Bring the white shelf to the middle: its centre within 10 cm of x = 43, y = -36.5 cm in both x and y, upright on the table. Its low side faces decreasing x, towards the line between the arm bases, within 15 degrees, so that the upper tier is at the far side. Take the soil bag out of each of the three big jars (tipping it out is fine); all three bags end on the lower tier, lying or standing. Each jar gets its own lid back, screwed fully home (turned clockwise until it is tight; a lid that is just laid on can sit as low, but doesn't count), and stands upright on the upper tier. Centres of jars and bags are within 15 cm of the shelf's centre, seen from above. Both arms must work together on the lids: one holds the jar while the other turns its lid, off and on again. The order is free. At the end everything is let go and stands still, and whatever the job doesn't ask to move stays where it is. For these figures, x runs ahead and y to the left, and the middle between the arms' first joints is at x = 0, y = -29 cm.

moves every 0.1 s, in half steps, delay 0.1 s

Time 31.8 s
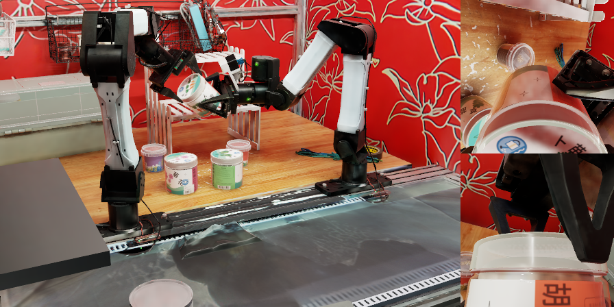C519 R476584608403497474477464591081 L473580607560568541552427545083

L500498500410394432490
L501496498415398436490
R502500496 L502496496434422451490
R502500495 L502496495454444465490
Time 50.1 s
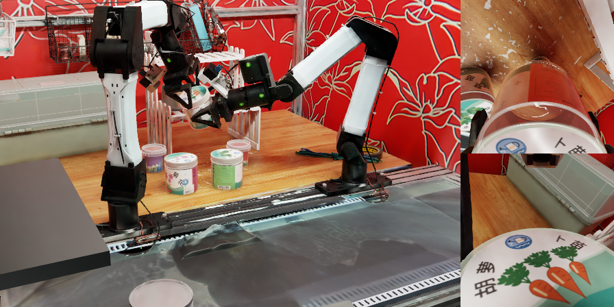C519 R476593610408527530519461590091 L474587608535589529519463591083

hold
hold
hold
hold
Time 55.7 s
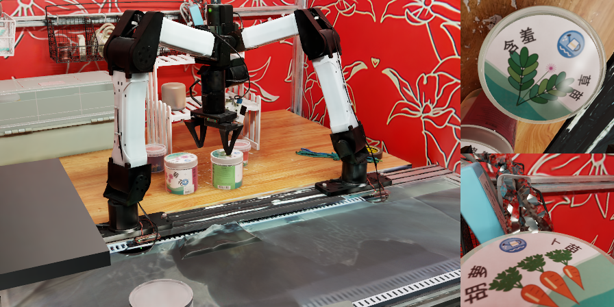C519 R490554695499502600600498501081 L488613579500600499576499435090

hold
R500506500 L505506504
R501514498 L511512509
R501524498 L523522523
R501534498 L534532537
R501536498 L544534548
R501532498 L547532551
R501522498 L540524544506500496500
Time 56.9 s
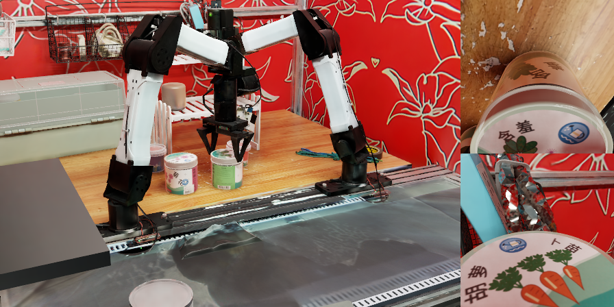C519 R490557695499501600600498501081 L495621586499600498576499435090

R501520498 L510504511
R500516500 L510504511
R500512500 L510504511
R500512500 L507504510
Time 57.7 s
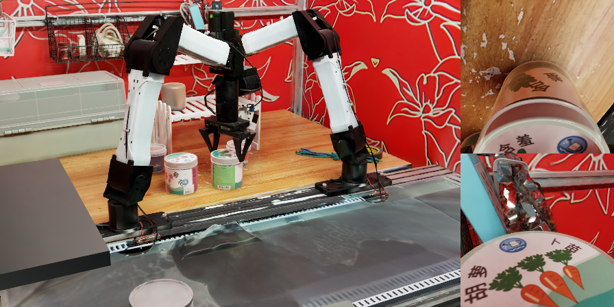C519 R490557694499500600600500501081 L496621588500600499576500435090

R500512500495500496490
R500512500495500496490
R500512500495500496490
R500512500495500496490
R500510500495500496514 L500500500500500500479
R500510500495500496511 L500500500500500500479
R500508500497500497508 L500500500500500500487
R499486502504500506500 L500500500498500499487
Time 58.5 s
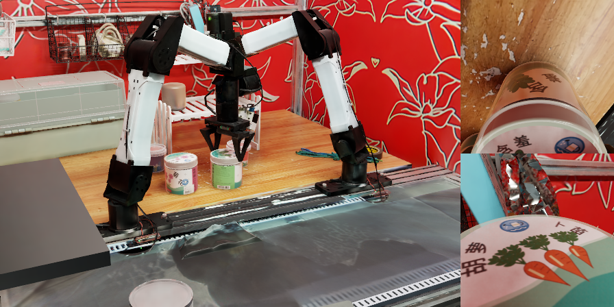C519 R490561694499504600600496501090 L497621588500600499576500435083

R499482502507500505500 L500500500500500500487
R497482501507500505500
R498482495507498505500 L499494497
R499482488507500505500 L498488499
R500478461505500504500 L500454500505500493490
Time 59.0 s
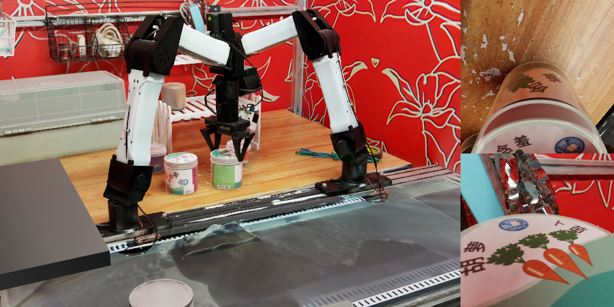C519 R490561694499504600600496501090 L497621588500600499576500435083

R501472433505500504500 L501422498511500490490
R504466401504492502500 L499380497522500479490
R508458383503486499500 L495344496533498471490
R521456402505456493500 L483338510530482456490
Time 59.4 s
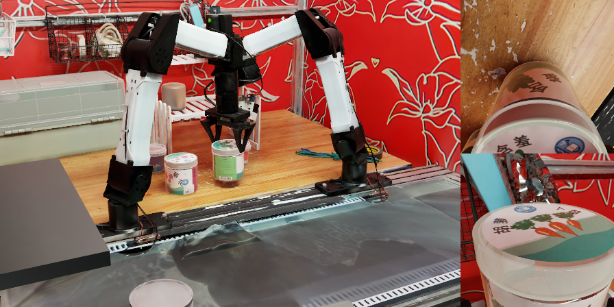C519 R489561685496504600600497504090 L497612589505600505576500435083

R530454426509430491500 L472352525523466447490
R532464427513402490500 L448390549508440433490
R520468415518382493500 L432416564493424421490
R495492378525368493500 L425426570493418407490
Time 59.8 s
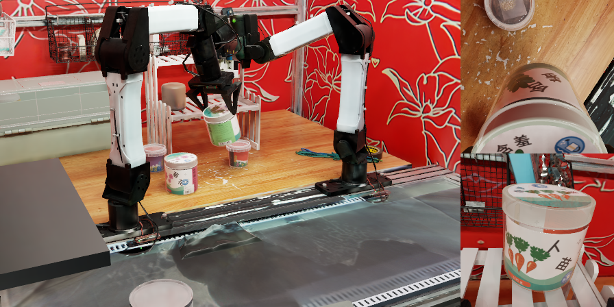C519 R496562673465507594593489535090 L490591595526595520586487451083

R472510346528358495500 L424428567497420398490
R466524323531360498500 L448432549504440408490
R474526311536364503500 L470432539511456422490
R493522307537374510500 L502440525513480445490
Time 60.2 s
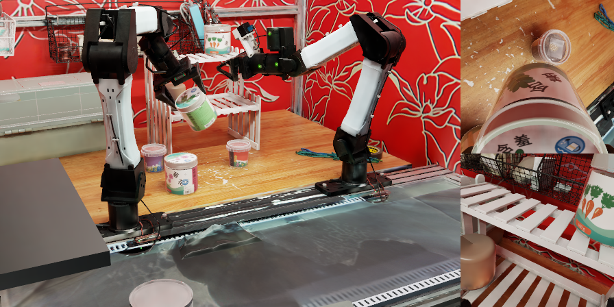C519 R497574656418510557555484582090 L472586605548581534587451496083

R511518306540380513500 L519452513514496463490
R525510314542390519500 L522460505513502475490
R534506325541398520500 L517468501512504483490
R512492359537422521500 L514470498512504488490
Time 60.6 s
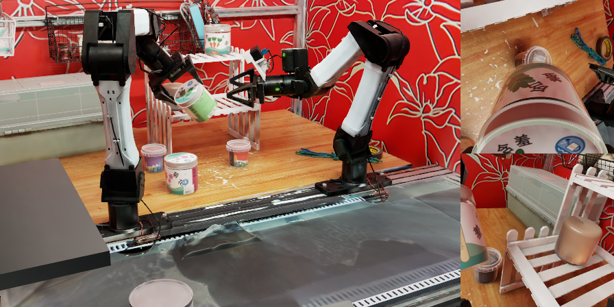C519 R499586630400507506504479598090 L472583607556573538579438501083

R488482394531444518500 L513472499514504489490
R473476433526468516500 L510476498512504492490
R468478458519482513500 L506482501509502495490
R481472483516494514500 L503492503
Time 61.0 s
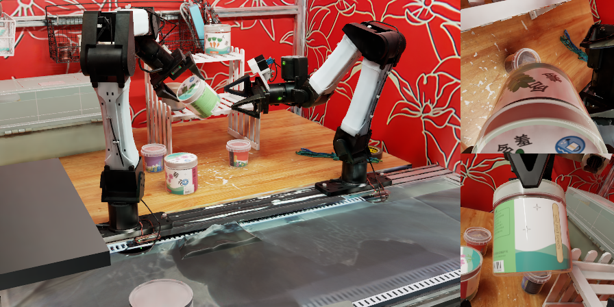C519 R497588615402503478479471593090 L473580607560569541576435498083

R489470495514498513500
R495466502514500513500
R496468500512500512500
R496470500511500509500
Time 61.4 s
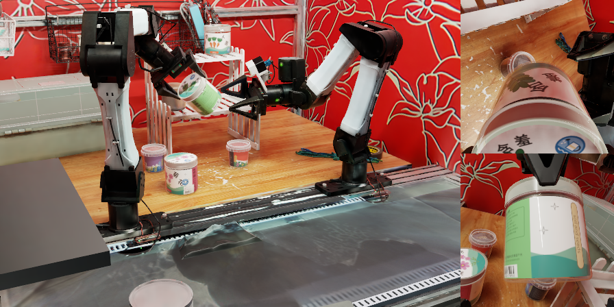C519 R496588613403502476477469592090 L473579607561567542575434496083

R496470500511500509500
R496474500509500509500 L498504499
R498480499508502508500
R500488500505502504500
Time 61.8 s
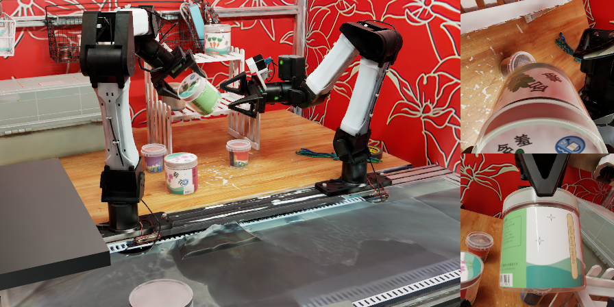C519 R495586613403500476477465591090 L473579607561567542575434496083

R502492501
R502496501
hold
hold
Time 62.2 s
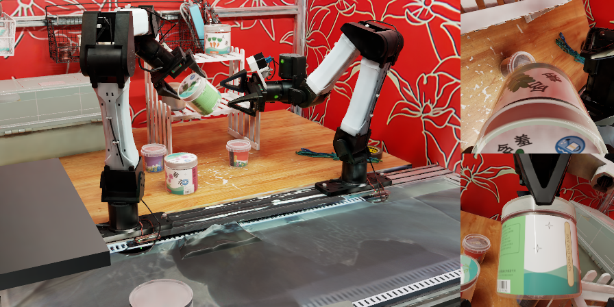C519 R495584613403499476478463590090 L473579607561567542575434496083

hold
R484502497497498501500
R468502493
R438502486498498504500
R417504485
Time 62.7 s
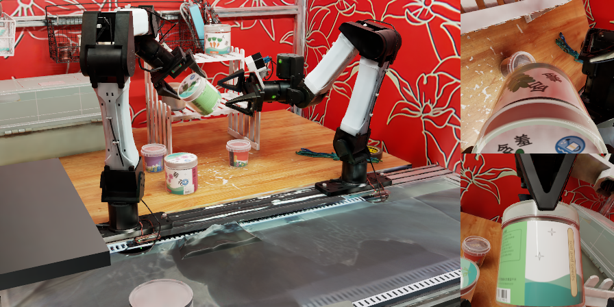C519 R492584612403498475477462590090 L473579607561567542575434496083

R417502490
R425500496497506503500
R449500502497506501500
R463504504496506500500
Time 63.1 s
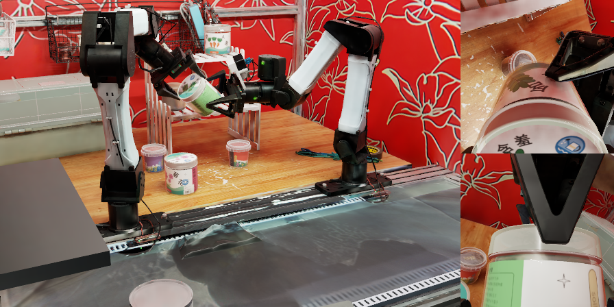C519 R480584608404497473476461589090 L473579607561568541576435497083

R482506507496504498500
R489508504
R494510504
R495512502
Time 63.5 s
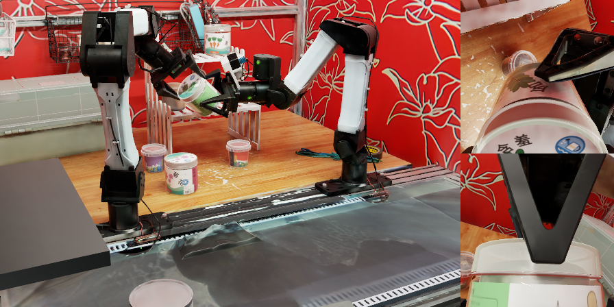C519 R477583609403496474478461589090 L473580607561568541576435497083

R495512502
R495512502
R496510500
R497504501
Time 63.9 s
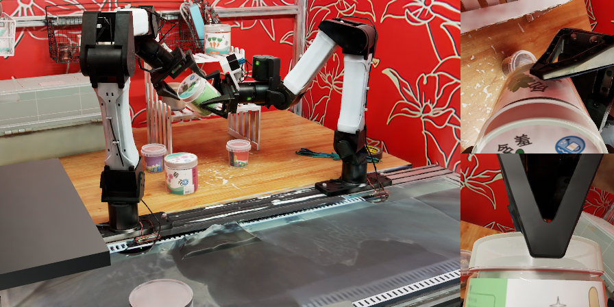C519 R477584609403497475478462590090 L473580607561568541576435497083

hold
hold
hold
R500502500500500500479
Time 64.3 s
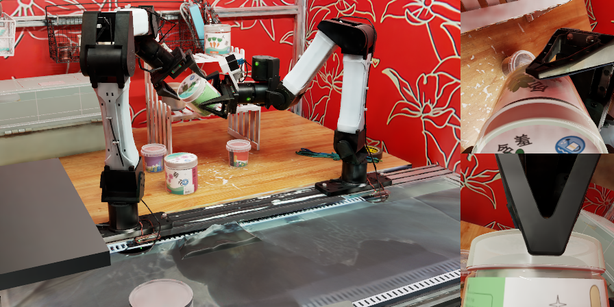C519 R476584609403497475478463590090 L473580607561568541576435497083

R500502500500500500479
R500500500500500500489
R500500500500502500489
R500500500500502500489
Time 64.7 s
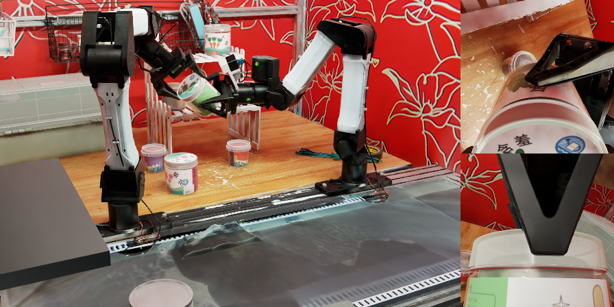C519 R476584609403497474477463590081 L473579607560568542576435497083

L501500498493494495490
L501500498489488491490
L501500498465464476490
L503500499445440461490
L502500501426416445490
L502498501414402438490
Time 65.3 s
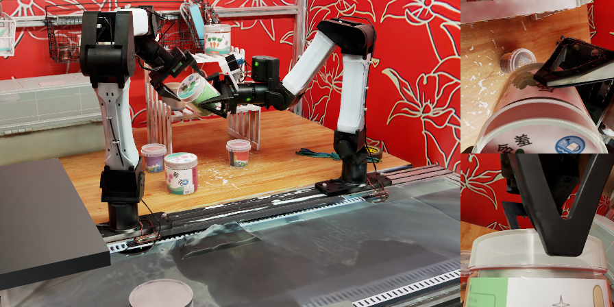C519 R476585609403497474477464590081 L473580607560568541569429516083

L501498503407394433490
L502498501406392430490
L502496501411396434490
L502496501415400436490
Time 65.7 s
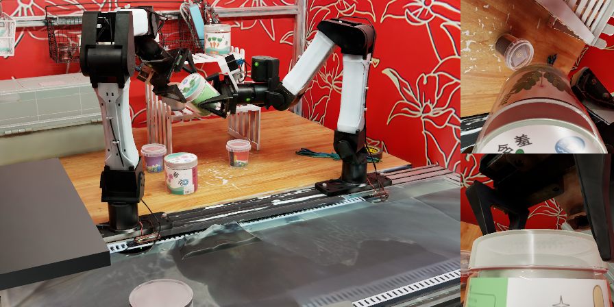C519 R476585609403497476478464591081 L472580607560569542526434571083

L504496502436424452490
R503500497 L504496500454446465490
R503500497 L503494499474468480490
R504500495 L502492496486480487490
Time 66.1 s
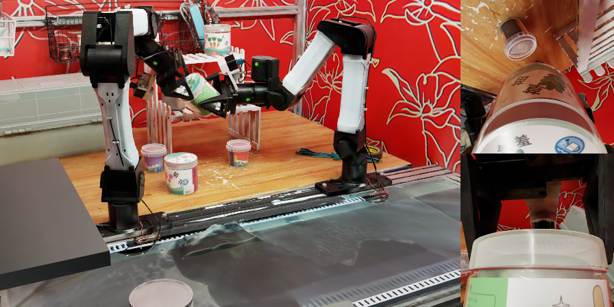C519 R476585610403497477479464591081 L472580607559569542485458590083

R504500495 L493482490492490492490
R503500497 L485474485495494496490
R503500497 L482468481
L483466479
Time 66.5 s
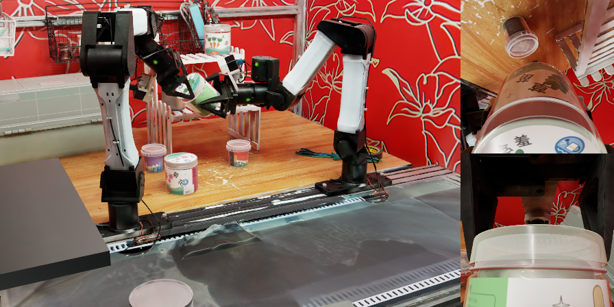C519 R476585610403497477479463591081 L472580606559569541479464591083

L488472484
L492476488
L497482488
R499496502 L499484487
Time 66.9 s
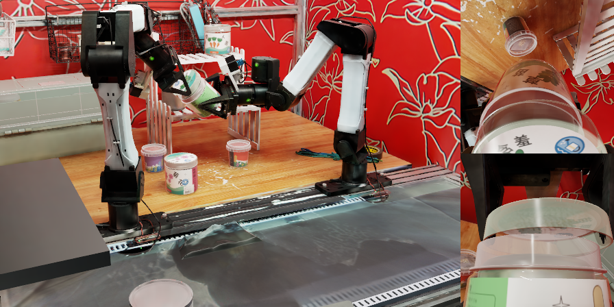C519 R476585609403497475478463590081 L470578606559569542478464591083

R499496502 L499484487
L499484487
L500484489
L501490494
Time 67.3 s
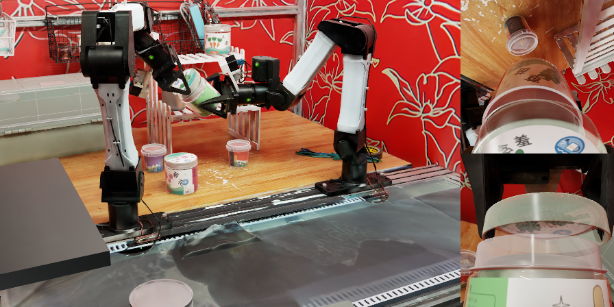C519 R476585609403497475478463590081 L470577605559569542478464591083

L502496496
hold
hold
hold
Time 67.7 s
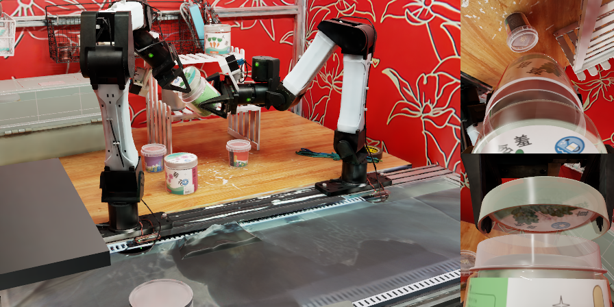C519 R476585609403497475478463590081 L470576604560568542478464591083

hold
R500500504496500500490 L493496497
R499500506490502498490 L486492492
R502498525463510490490 L481488487
R504498541436518483490 L481486483
R509498563405528478490 L489490484
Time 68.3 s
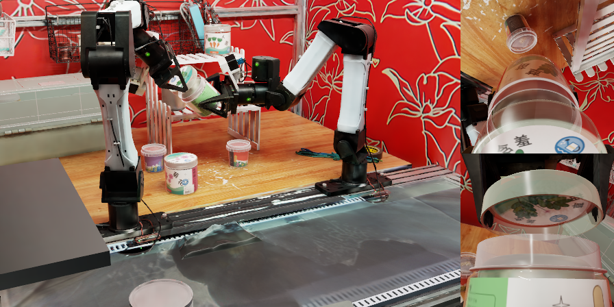C519 R477584610403497476478470593081 L467575603559568542477464590083

R512498577385536473490 L496494489
R516504582369540475490 L501498494
R519506585361544478490
R524508585357546487490
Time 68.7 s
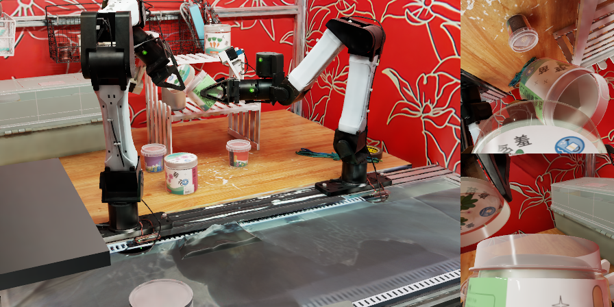C519 R479583619400501494494522597081 L466574602560568542477464590083

R527508586356550494490
R531506584359552501490
R536504582362554507490
R530498575373550505490
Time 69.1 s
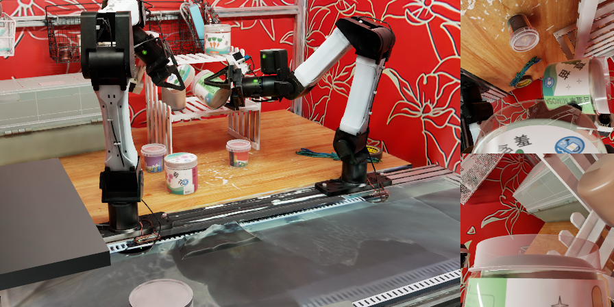C519 R484585631402509515517578561081 L466573602560568542478464591083

R525494568383546503490
R510494552401534491490
R502500540416522483490
R497508527431512478490
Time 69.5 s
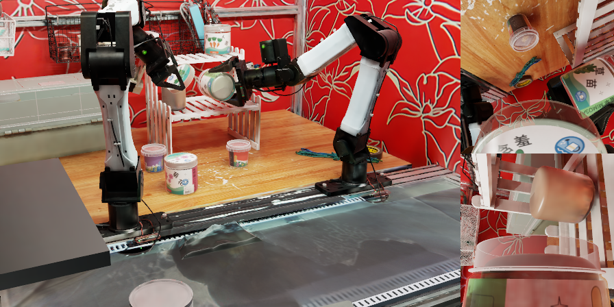C519 R487583640406521527524597508081 L466573602560568542478464591083

R498518519442506477490
R497534512446502474490
R496538509450500476490
R494530508453498477490
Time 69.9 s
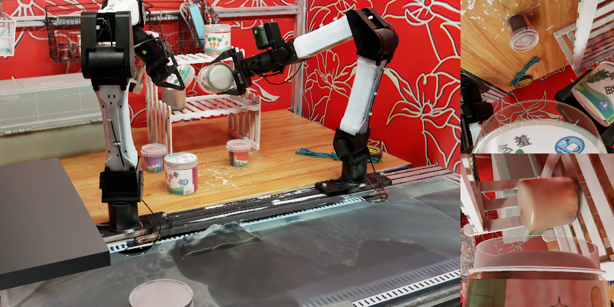C519 R487581644410536525533593483081 L466573602560568542478464591083

R495522507456498481490
R494518504465498485490
R496516500473498488490
R499518497482498492490
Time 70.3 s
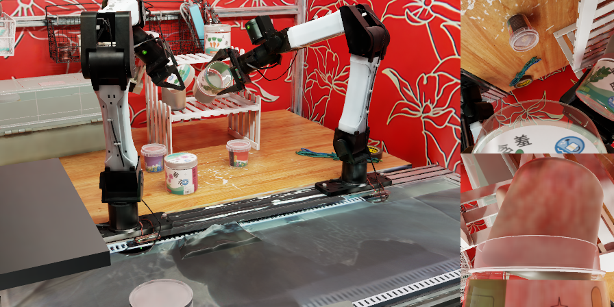C519 R486582646413547518540586468081 L466573602560568542478464591083

R499518497487498494490
R502514490507498503490
R506506481526498511490
R501500463557486519490
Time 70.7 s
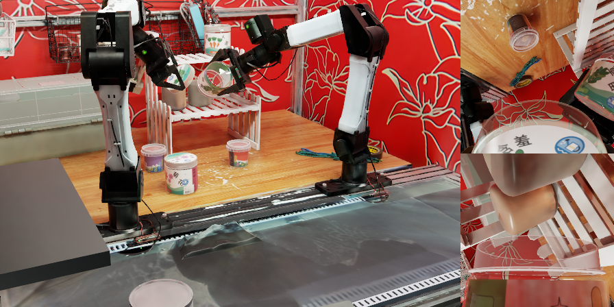C519 R487584645414548517541585465081 L466573602560568542478464591083

R491478457587474525490
R465462456614456529490
R450460460628446526490
R447464457636442523490
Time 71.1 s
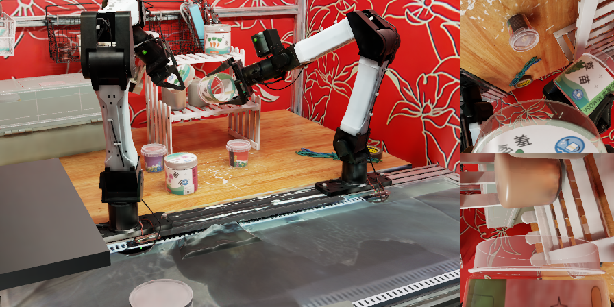C519 R486587637408536518537593501081 L466573602560568542478464591083

R448472449639438522490
R456486437641442523490
R463492431642444525490
R470492424644448531490
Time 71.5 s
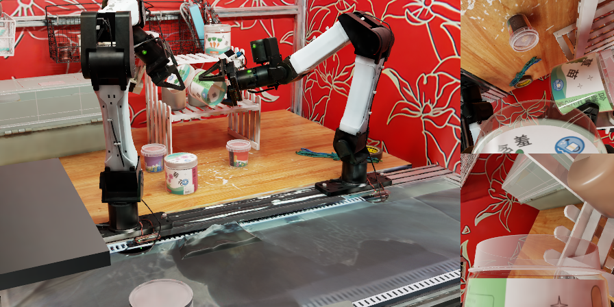C519 R480585630402520507520575564081 L466573602560568542478464591083

R477490422646450536490
R486490417645454542490
R491492415644458546490
R498492425625464544490 L507508505
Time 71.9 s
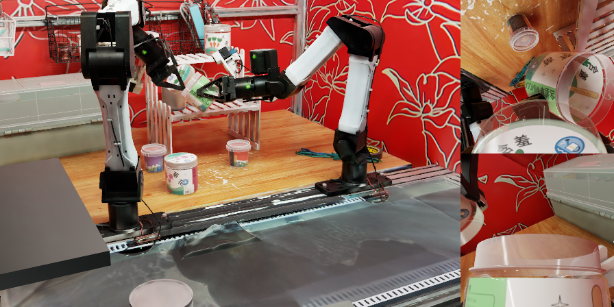C519 R476585619401507490492520598081 L466573602560568542478464591083

R502492435607472541490 L514514508
R503492458572482530490 L519520513
R502498470545488518490 L521528516
R501504483525494509490 L514528513
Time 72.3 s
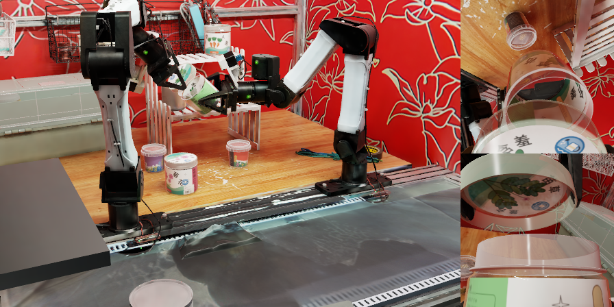C519 R476583611402497478480471594081 L468573602560567543478463590083

R499510487512496503490 L506524511497496503490
R499512488506496501490 L500522509497494503490
R499514488 L501522507497496503490
R499516493 L502522505495496502490
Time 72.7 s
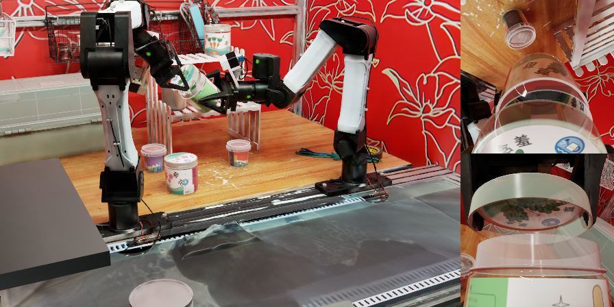C519 R476583610403496476479463591081 L469574603561567543478462590083

R500514496 L501520503495496502490
R501506498 L501518503497498503490
L499512502
L499506502
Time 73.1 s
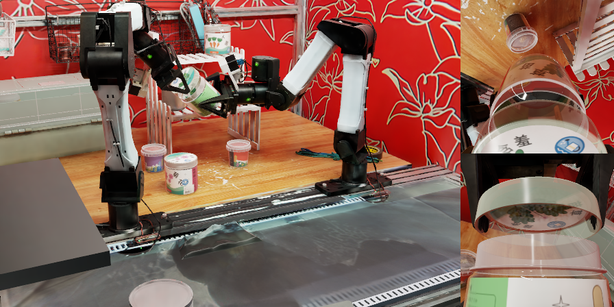C519 R476585609403497475478463590081 L469576604560568543477463590083

hold
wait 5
L504504502
L507506503497500501490
L510510507
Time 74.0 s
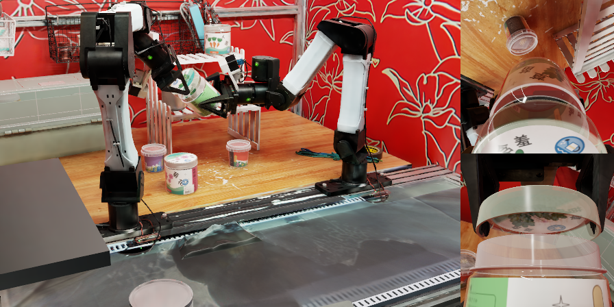C519 R476585609403497475478463590081 L469577604559569543478463590083

L511512509497500501490
L512514512
L513516515
L512518512
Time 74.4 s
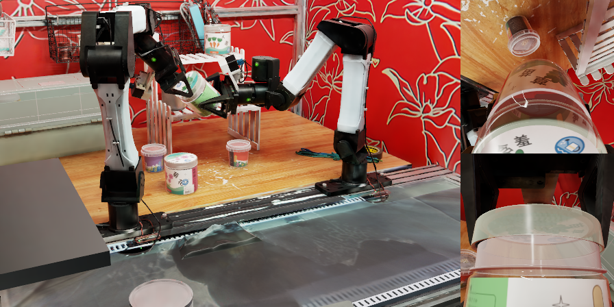C519 R476585609403497475478463590081 L471579605559569541479464591083

L510514511
L505508509505504502490
L502504505508508506490
R499496502 L503502503530534522490
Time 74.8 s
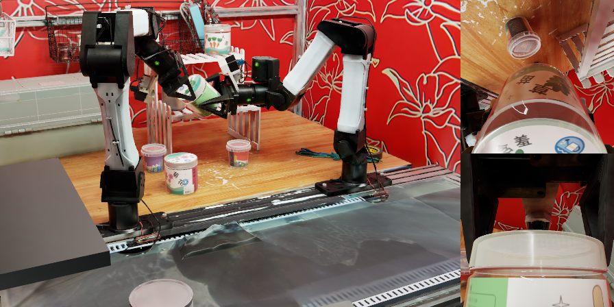C519 R476585609403497475478463590081 L473581606559570541479464591083

R499496502 L503502503550558535490
R499496502 L503502503568582550490
R499494502 L504502502582598558490
R500494500 L504502502588606563490
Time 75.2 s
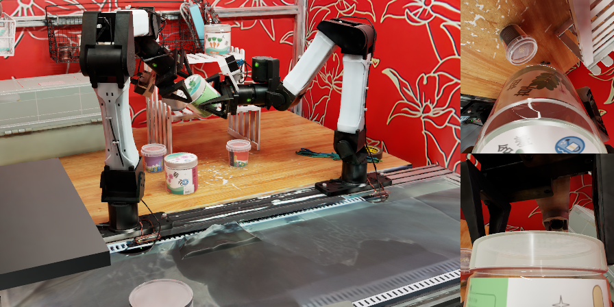C519 R476585609403498475478464590081 L473581607559570542508444583083

R498494499 L504502500591612566490
R498494499 L503504499587606565490
R498496499 L501504498580600561490
R498496499 L501506498568584554490
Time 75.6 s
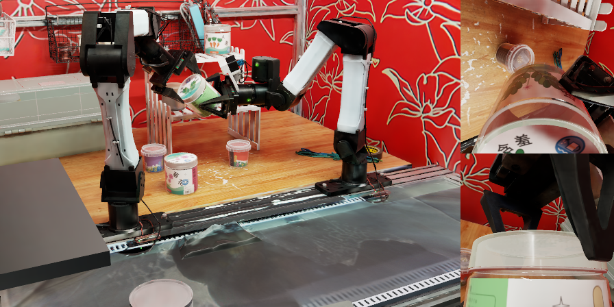C519 R477585609403497476478463590081 L473581607559569542556427539083

R498496499 L499506497556572547490
R498496499 L499506497543556536490
R498496499 L500506496533544530490
R499496497 L500508496521532522490
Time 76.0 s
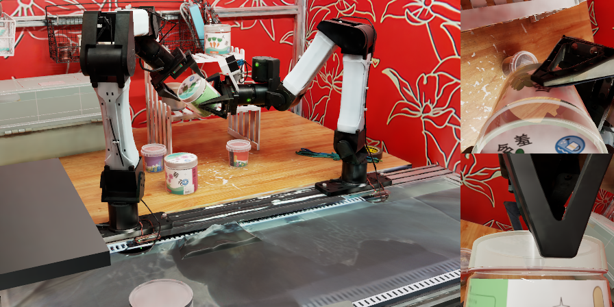C519 R476585609403497476479463590081 L473580608560569542575434501083

R499496497 L500508496512522516490
R499496497 L500508496509518515490
R499496497 L498508495508516512490
R499498497 L498508495508516512490
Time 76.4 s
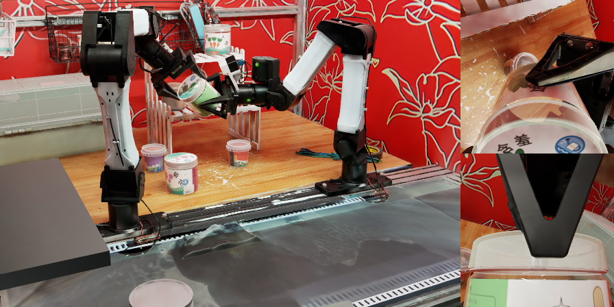C519 R476585610403497476479462590081 L473580608560569542577436495083

R499498497 L498508495508516512490
R499498497 L500508496508516512490
R499498497 L499508493508516512490
R500498496 L499510493508514512490
R500500496 L499510493509514510490
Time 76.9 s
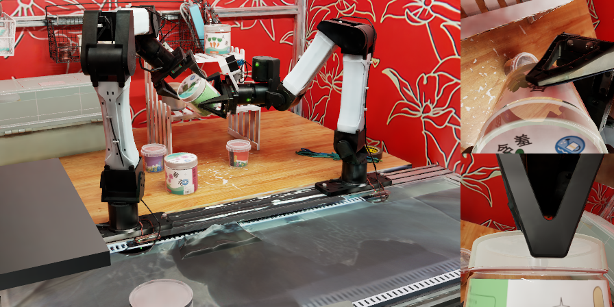C519 R476585610403497477480461590081 L473580608560569541577437494083

R500500496 L501508494509514510490
R500500496 L501508494509514510490
R500500496494498499490 L501508494507512510490
R499500497496498498490 L502506496504508506490
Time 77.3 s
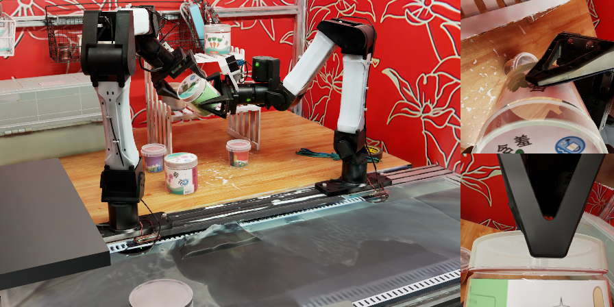C519 R476585610403497477480460589081 L473580608560569541577437493083

R501500498498500499490 L501502498503504503490
L500502500502502501490
R500500500 L500500500500500500490
R500500500500500500514
R500500500500500500511
R501500503502502501508
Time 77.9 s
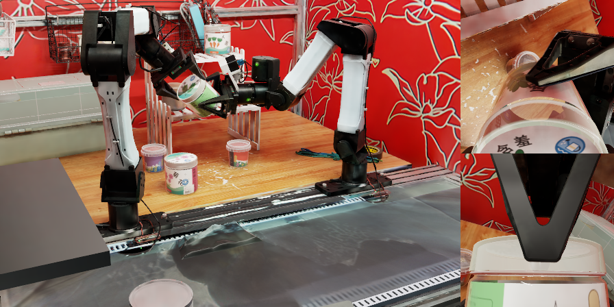C519 R476584609404496474477463590087 L473581607559571539579440490083

R502512514511510500500 L498486510498488490490
R503514519514514502500 L499480513498484486490
R503514519514514502500 L500480511498484486490
R505514518513512501500 L502480510498484486490
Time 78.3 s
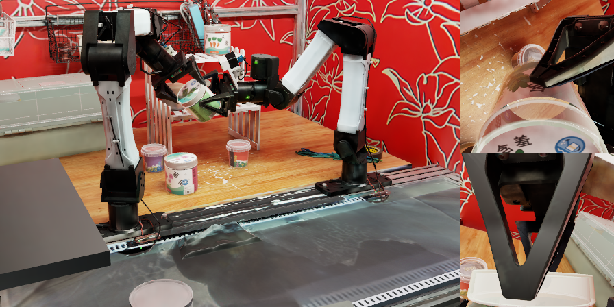C519 R476583608404496472475466590091 L473583607558572538581443487083

R509512515511510500500 L503482508497486488490
R530508511509508500500 L502486505490482487490
R551504514507508499500 L503490503483476488490
R564508504503522488500 L504498502462454483490
